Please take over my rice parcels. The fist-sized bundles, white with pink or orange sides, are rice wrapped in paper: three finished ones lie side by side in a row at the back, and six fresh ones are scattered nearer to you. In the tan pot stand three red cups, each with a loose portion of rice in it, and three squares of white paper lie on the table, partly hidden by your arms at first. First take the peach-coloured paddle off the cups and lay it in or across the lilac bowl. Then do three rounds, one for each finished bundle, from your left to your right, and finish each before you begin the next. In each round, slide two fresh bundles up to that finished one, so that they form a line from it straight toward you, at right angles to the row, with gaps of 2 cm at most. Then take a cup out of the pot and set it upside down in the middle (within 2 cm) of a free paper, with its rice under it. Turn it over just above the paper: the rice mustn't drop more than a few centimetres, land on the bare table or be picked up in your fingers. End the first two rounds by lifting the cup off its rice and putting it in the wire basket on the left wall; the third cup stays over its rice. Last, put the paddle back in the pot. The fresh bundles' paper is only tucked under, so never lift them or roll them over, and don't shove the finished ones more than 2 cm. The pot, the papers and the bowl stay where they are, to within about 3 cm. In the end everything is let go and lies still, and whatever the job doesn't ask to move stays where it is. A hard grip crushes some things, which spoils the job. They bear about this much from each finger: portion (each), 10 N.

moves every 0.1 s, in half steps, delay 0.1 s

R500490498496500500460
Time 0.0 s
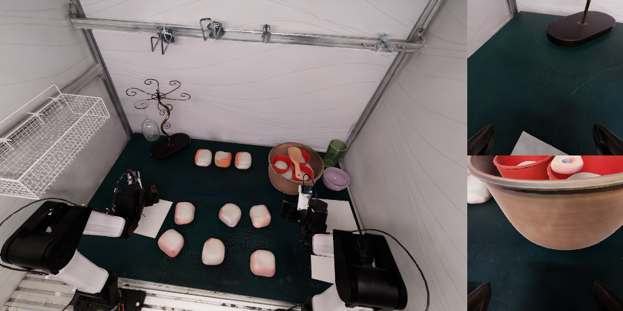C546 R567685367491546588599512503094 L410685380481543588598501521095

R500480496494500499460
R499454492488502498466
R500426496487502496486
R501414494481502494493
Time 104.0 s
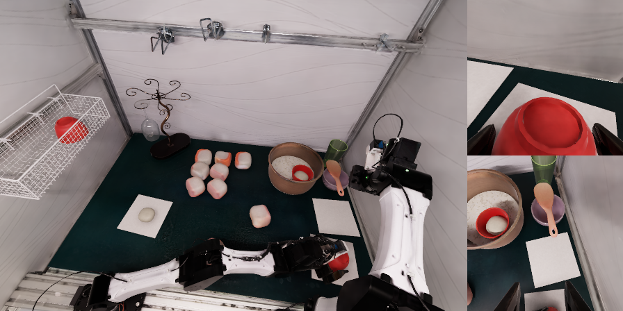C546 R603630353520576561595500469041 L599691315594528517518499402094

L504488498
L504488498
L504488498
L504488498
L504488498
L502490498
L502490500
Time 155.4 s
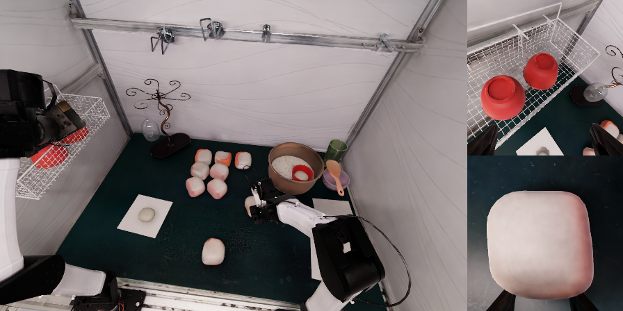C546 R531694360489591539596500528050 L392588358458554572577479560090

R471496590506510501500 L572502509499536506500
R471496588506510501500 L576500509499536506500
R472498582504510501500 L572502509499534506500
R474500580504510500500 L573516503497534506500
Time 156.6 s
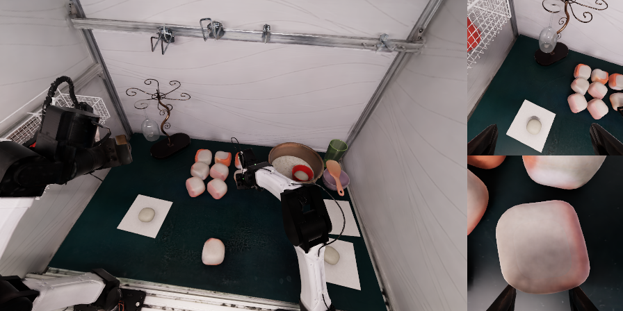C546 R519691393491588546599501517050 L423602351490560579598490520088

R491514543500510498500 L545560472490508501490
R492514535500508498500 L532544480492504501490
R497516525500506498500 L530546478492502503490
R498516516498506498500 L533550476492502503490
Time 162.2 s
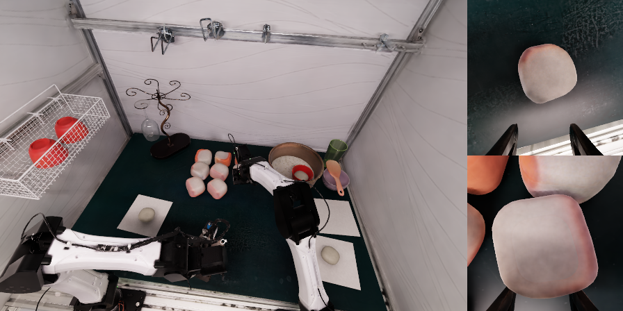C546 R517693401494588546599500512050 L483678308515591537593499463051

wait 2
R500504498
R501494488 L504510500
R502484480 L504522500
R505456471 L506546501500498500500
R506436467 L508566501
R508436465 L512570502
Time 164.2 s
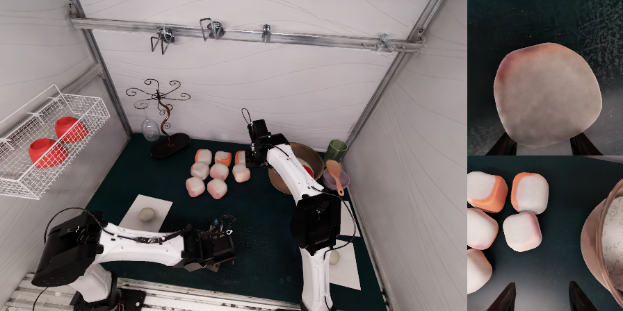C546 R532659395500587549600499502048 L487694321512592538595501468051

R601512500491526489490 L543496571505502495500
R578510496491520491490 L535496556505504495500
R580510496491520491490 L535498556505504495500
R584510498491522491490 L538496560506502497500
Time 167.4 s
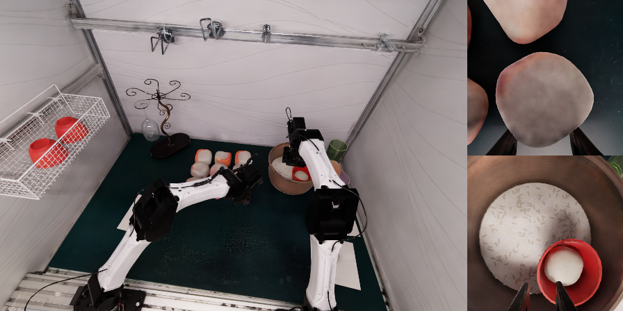C546 R570662398523590538595488472025 L512692377511589544597499476051

R498492502 L500512514
R498492502 L499510512
R498492500 L499510510
R500492500 L497508508
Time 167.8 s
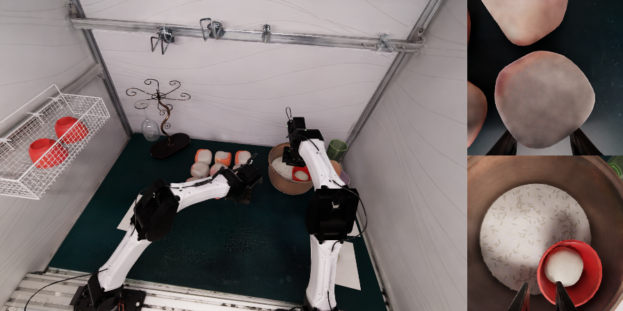C546 R570662398523589538595488472025 L512693378511589544597500476051

R500492500 L499504508
R500494500 L499502506
R500496500 L499500504
hold
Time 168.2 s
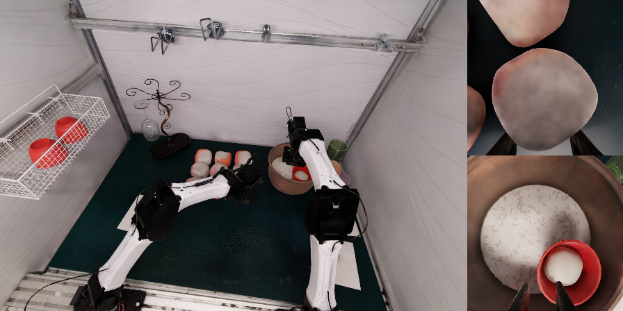C546 R570661398523589539595488472025 L512694379511589545597500476051

hold
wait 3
R500512500 L497488490
R500524500 L496478480
R500536502 L492452469
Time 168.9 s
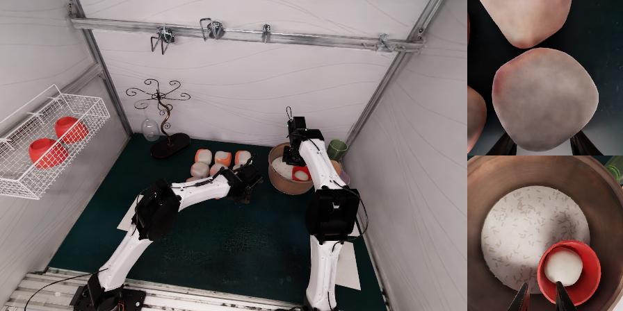C546 R570662398523589539595488472025 L512694379510589545597500477051

R501542506 L489424457
R499538510 L488404453
R501536512 L481384448503506494500
R504534514 L477382442503514492500
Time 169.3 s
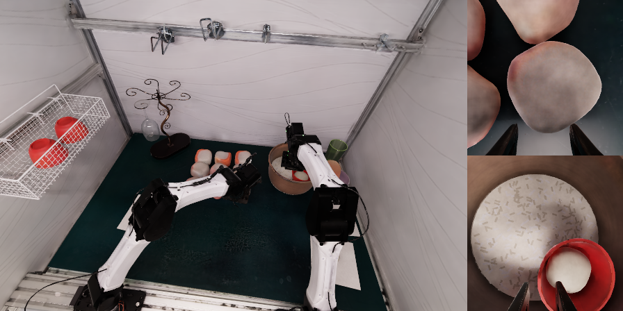C546 R570669397523590538595488472025 L509688377509589546597502477051

R504534514 L454402439505528491500
R506532513 L442422441507540491500
R505522511 L460448455505536491500
R505516509 L468448466508540485473
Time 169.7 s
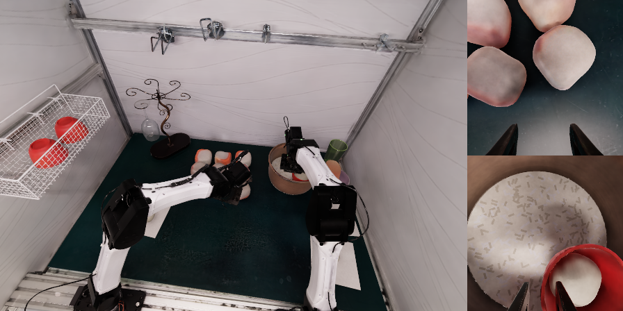C546 R570673399523589539595488472025 L498678368513588546594504466051

R503514506 L468448470510546481473
R502514502 L469456463508542483486
R502516500 L470442465510546481500
R502516500 L472436465513550478500
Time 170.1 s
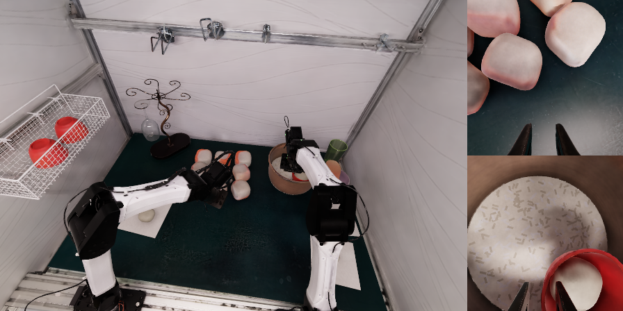C546 R570673400523588541595489471025 L489676366522586546588502452025

R502516500 L475450463510546481500
R502516500 L471450461510548483500
R502514500 L477450463512550480500
R500514500 L475458459510548483500
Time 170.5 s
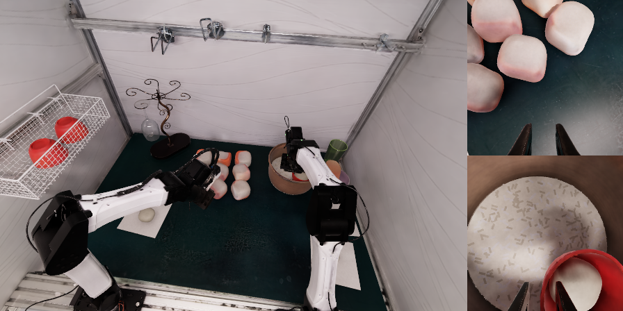C546 R571673400523588541595489471025 L480672362533584544578502438025

R500514500 L481456460510544483500
R498514500 L491458463508540483500
R498514500 L498464464506536485500
R498510500 L500470466504532485500
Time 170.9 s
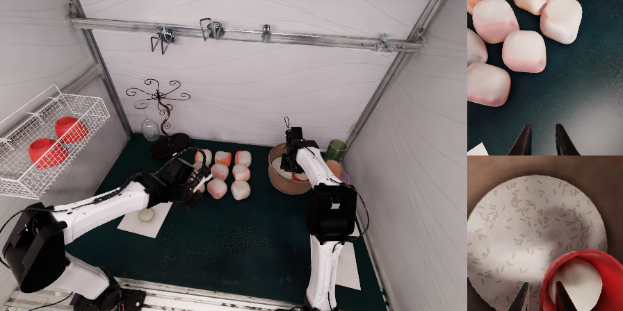C546 R571674400523589540595488471025 L473669360541581541569502427025

R498504500 L502472466504528487500
L502474466502526488500
R500498500500500500475 L502474466502524488500
R500498500500500500475 L500476466502522488500
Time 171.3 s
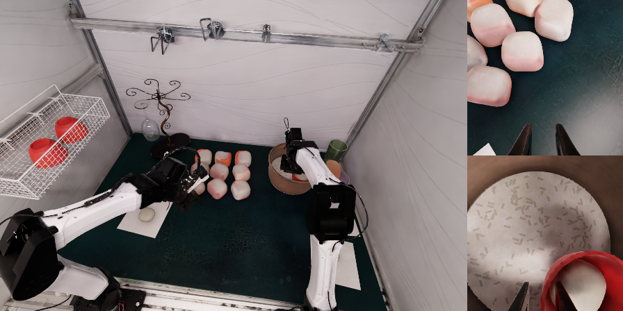C546 R571675400523589539595488472008 L471667359546580540563503422025

R500498500500500500492 L498478464501522488500
R500498498500500500494 L502480466499520488500
R500496498500500500494 L508480469499516490500
R500498500500500500494 L512482468499514490500
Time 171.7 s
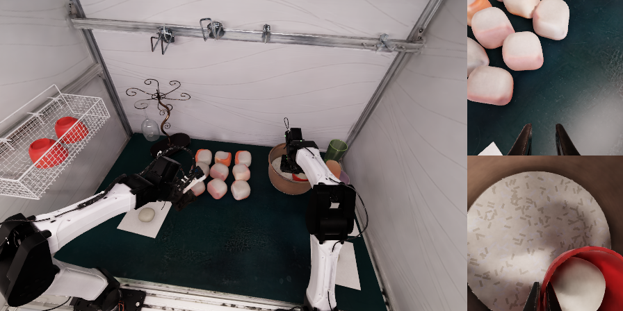C546 R571675400523589539595488472007 L469666358548579539560503420025

L514484470499512490500
L514484470499512490500
L514482470499512488500
L513484476499510490500
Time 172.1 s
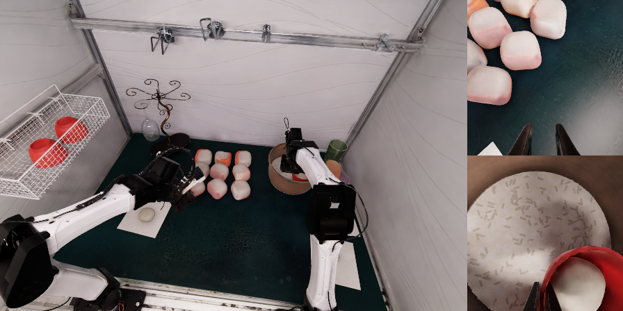C546 R571675400523589539595488472007 L469666357550578538558502418025

L510490485497506492500
L507498491
L503504496
L502504498
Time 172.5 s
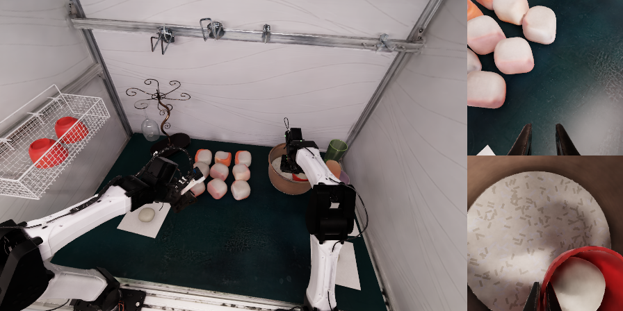C546 R571675400523589539595488472006 L470664355554576536556500417025

hold
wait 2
R500484500
R500472498
R500438500
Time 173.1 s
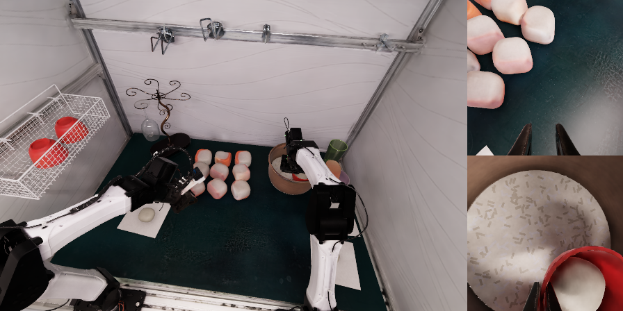C546 R571674399522590538595488472006 L471664355554576535555500417025

R500412502
R502386502510500497494
R501378494511500495494
R498392480511500493494
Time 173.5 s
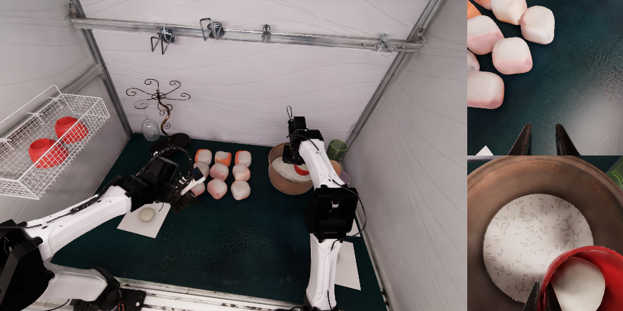C546 R570658401522587543595490472006 L471664355554576535555499417025

R493398475513500490494
R474428455509496491494
R454436439509494491494
R457436449511494493494
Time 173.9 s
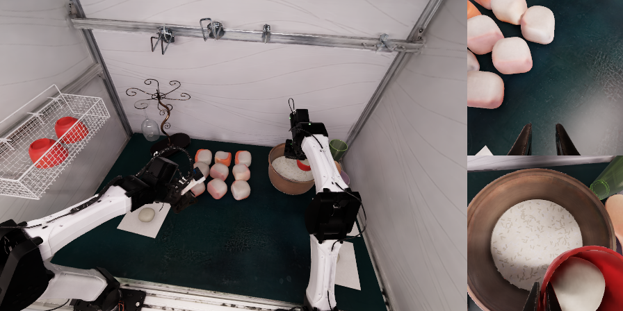C546 R568652396523588542596488473006 L471664355554576535556499417025

R454442453513496494494
R456460453513498494494
R450480440509498495494
R467474458512500497494
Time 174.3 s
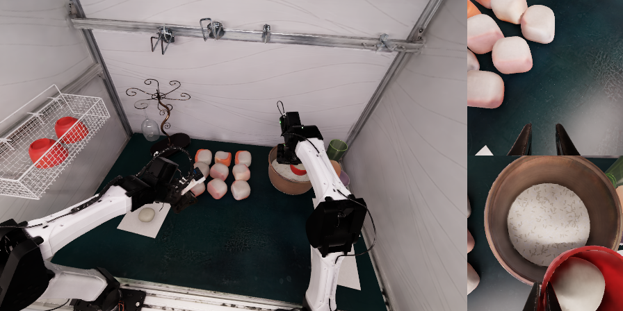C546 R559651386522588542597485480006 L471664355554577535556499417025

R457464465516500498494
R455464463518500498494
R449472448514500498494
R463470458514502498494
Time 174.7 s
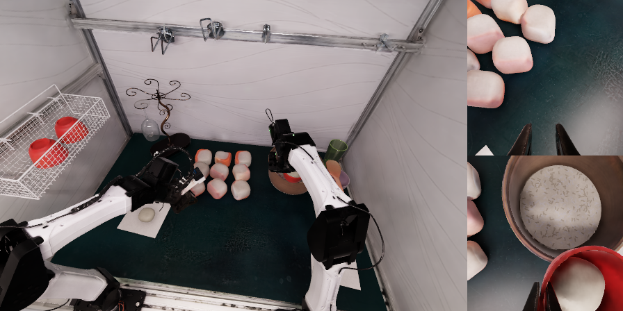C546 R550652379521589542598485484006 L470664355554577535556499417025

R459472461516500500494
R460480457514500500494
R453488445512500499494
R465480460514502500494
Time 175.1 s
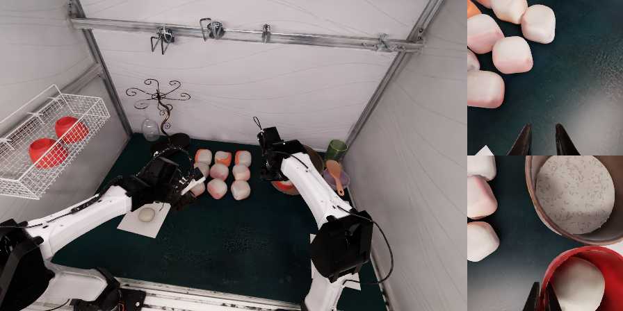C546 R542653371519589542598484489006 L470664355554577535556499417025

R459484461514500502494
R461488459514502502494
R453496449512502502494
R463490462514502502494
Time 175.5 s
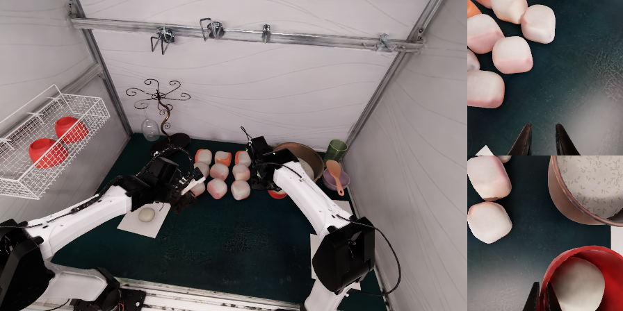C546 R534655363517589542599485493006 L470664355554577535556499417025

R461492462515502504494
R461494462515502504494
R456500453513500504494
R463494464513502504494
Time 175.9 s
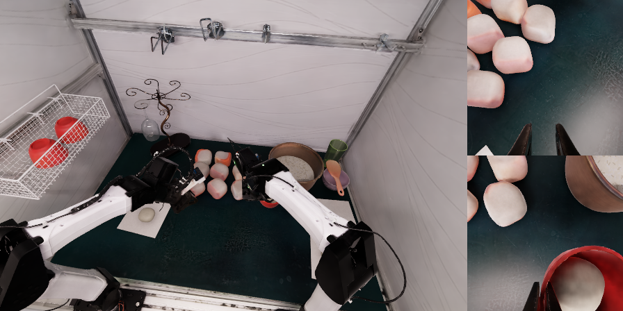C546 R525659355514590542599486497006 L470664355554577535556499417025

R466504466513502504494
R466516468513504504494
R463530460513502504494
R471516473513502504494
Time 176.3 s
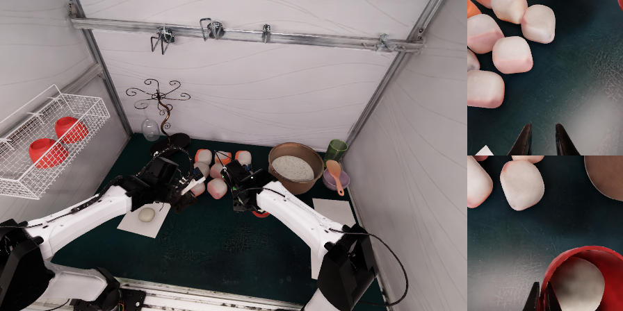C546 R518665348513590541599486501006 L470664355554577535556499417025

R480524486515504506494
R488534499517506508494
R492554497515506506494
R492538501515506504494
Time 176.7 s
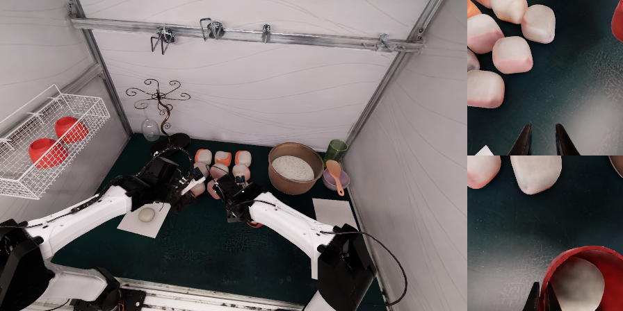C546 R516674344512591540599486502006 L470664355554577535556499417025

R489530509517504506494
R490528517517506506494
R498536514514506502494
R499534512512506501494
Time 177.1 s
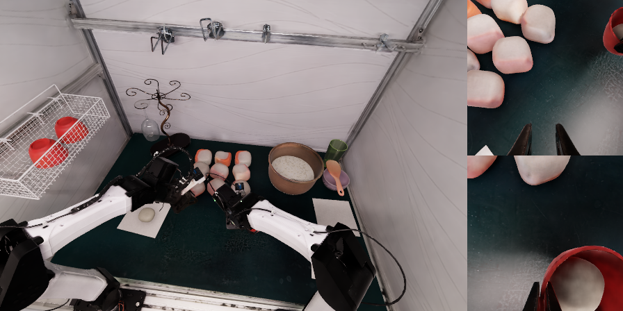C546 R514680344510590542599489501006 L470664355554577535556499417025

R501530512510504501494
R501522510510504501494
R501514510510504499494
R501512508510504499494
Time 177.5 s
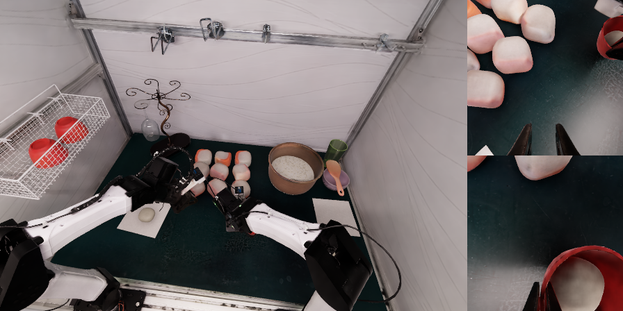C546 R514685344509590543599490501006 L470664355554577535556499417025

R503514508508504499494
R507518505508504497494
R506520503508504497494
R506516503508504497494
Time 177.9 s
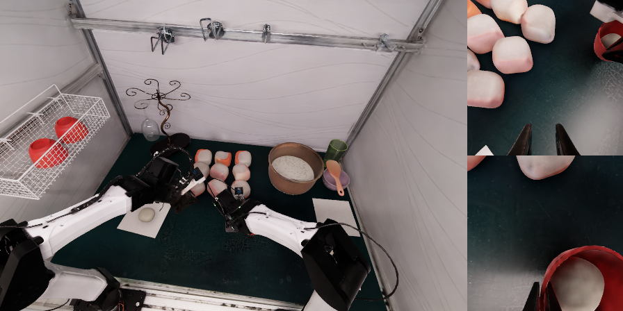C546 R513687345509590544600490501006 L470664355554577535556499417025

R507510505508504497494
R505504505508504497494
R505502505508504497494
R506500503508504497494
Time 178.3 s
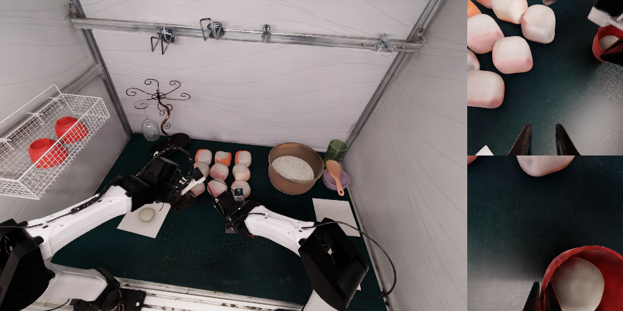C546 R513688345509589544600490501006 L470664355554577535556499417025

R506502503508504497494
R506502501506504497494
R504500501504502500518
R504500501502502500518
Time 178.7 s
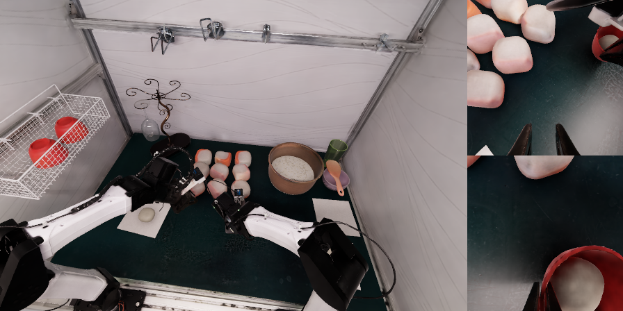C546 R514688345510588546599489499009 L470664355554577535556499417025

R504500500500502500514
hold
hold
hold
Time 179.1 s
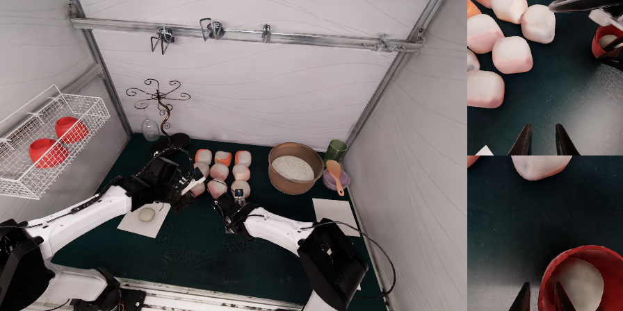C546 R514689345511588547599489499023 L470664355554577535556499417025

hold
hold
hold
hold
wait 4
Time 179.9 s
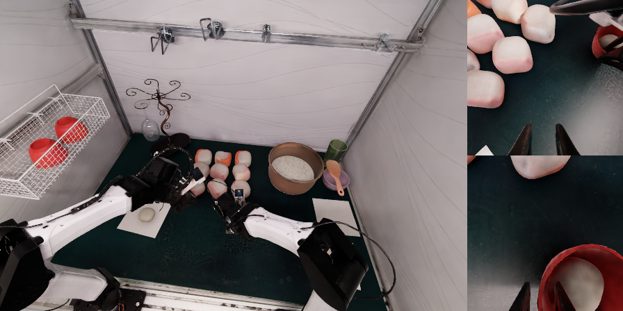C546 R514689345511588546599488499023 L470664355554577535556499417025

R496498500
R496498500
R496498502
R496484500
R496470497
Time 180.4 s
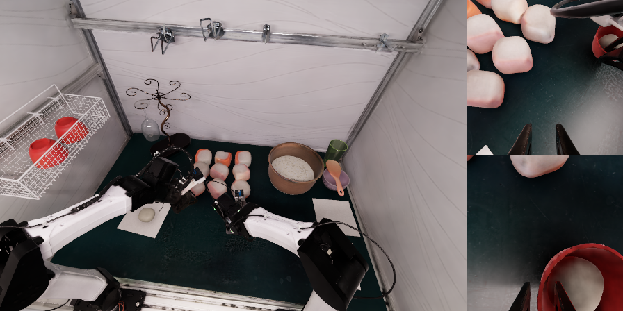C546 R515689345512588546599488499023 L470664355554577535556499417025

R501442492
R511420489
R514416486
R530420484500498500500
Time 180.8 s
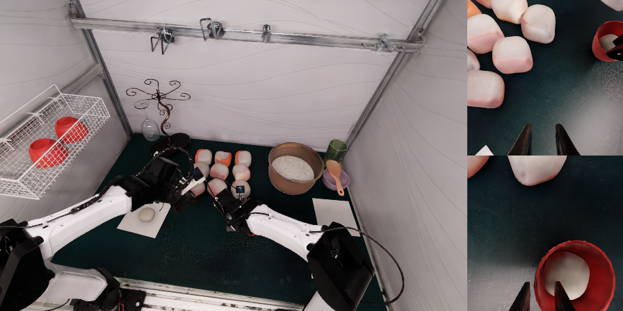C546 R515678344510588547599489498023 L470664355554577535556499417025

R546432480
R550446480495496495500
R542456483496488484500
R526468483497478476500
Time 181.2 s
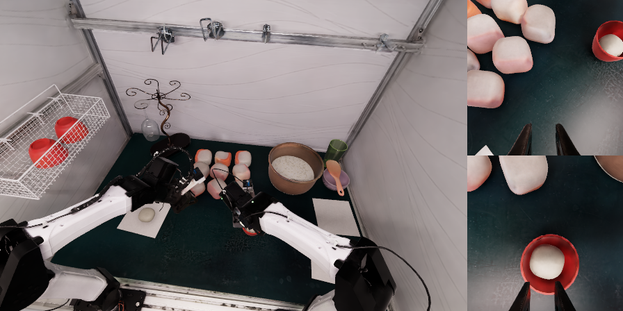C546 R521668341511588547599488499023 L470664355554577535556499417025

R512484482496470468500
R508492483499466462500
R502494486501462458540
R501494490501462456540
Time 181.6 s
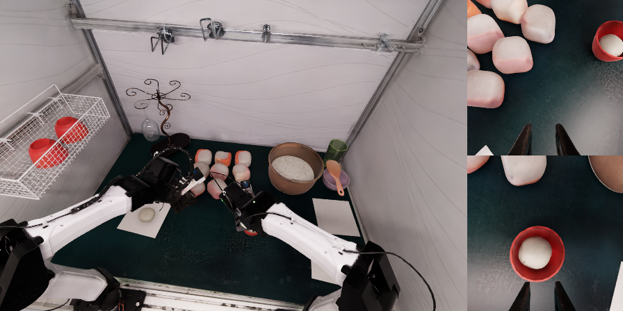C546 R522667338516587547596475514041 L470664355554577535556499417025

R501496494500462454540
R501500496500462452532
R501504494500462450523
R501504494500462450507
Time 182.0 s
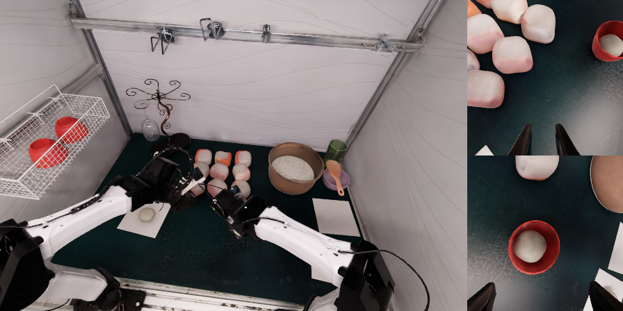C546 R521666336524583550585457531093 L470664355554577535556499417025

R501502494500462450500
R501502494500460450500
R501502494500460450500
R501502494502460449500
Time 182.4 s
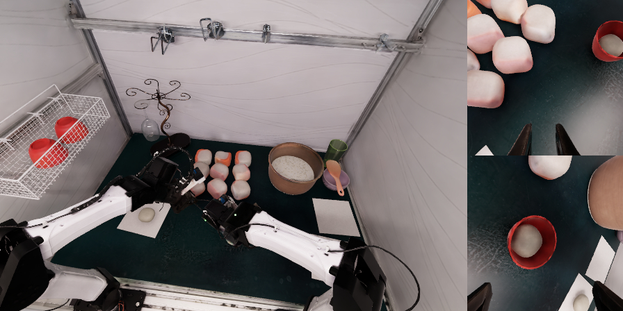C546 R519666334530578555567442546094 L470664355554577535556499417025

R503504494500462448500
R505508491500462448500
R509512491499462446500
R509512489499462446500
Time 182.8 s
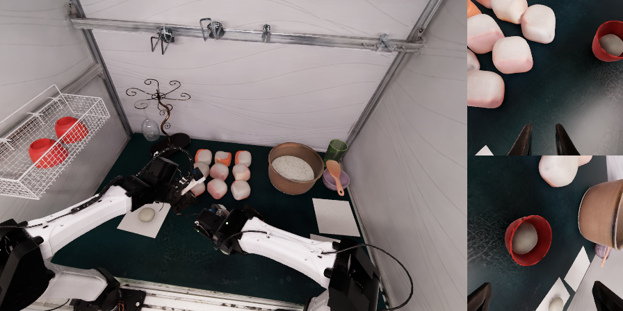C546 R517665332533572561545431557094 L470664355554577535556499417025

R508512487497464446500
R506510487497464444500
R506510487497464444500
R506510485499464442500
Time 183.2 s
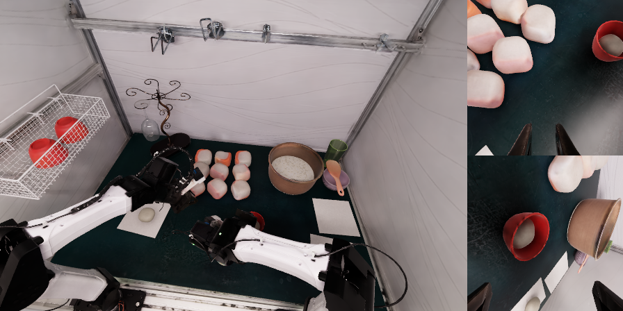C546 R516665329535565567520425563094 L470664355554577535556499417025

R508510483499466442500
R506508483499466440500
R508506483497468440500
R508504483497468440500
